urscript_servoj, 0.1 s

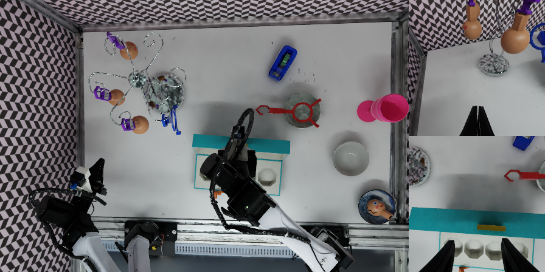R joints 50 109 112 -72 19 47, 315 -9 216, 45 4 -89, -1 -100 -5, 53. L joints 51 63 39 -23 63 44, 276 408 191, 88 -32 -35, -34 -94 0, 0. Camera 377 -4 1071, -2 10 -99, -1 -100 -10
servoj([0.8657, 1.8946, 1.9586, -1.2625, 0.3287, 0.8223]) # right
rq_move(109) # right
servoj([0.8957, 1.1075, 0.6854, -0.3938, 1.0971, 0.7688]) # left
rq_move(255) # left

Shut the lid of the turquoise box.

servoj([0.8634, 1.9425, 2.0529, -1.4071, 0.3547, 0.8927]) # right
rq_move(108) # right
